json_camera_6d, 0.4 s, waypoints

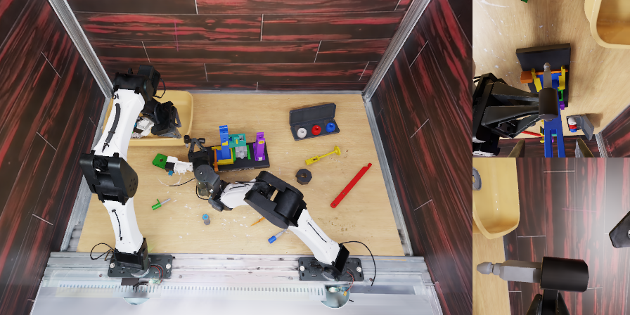R -145 -53 990, -27 -86 43, 3 -45 -89, 11. L -193 -89 934, 41 40 82, -3 -89 46, 40. Camera 981, -1 -49 -87
{"right": {"position": [-0.145, -0.053, 0.990], "rotation": [-0.961, 0.229, -0.153, 0.035, -0.451, -0.892], "gripper": 0.011}, "left": {"position": [-0.193, -0.089, 0.934], "rotation": [-0.910, 0.213, 0.356, -0.030, -0.890, 0.455], "gripper": 0.040}}

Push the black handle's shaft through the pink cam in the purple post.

{"right": {"position": [-0.145, -0.053, 0.990], "rotation": [-0.961, 0.229, -0.154, 0.036, -0.449, -0.893], "gripper": 0.000}, "left": {"position": [-0.184, -0.079, 0.955], "rotation": [-0.915, 0.221, 0.339, -0.034, -0.876, 0.482], "gripper": 0.040}}
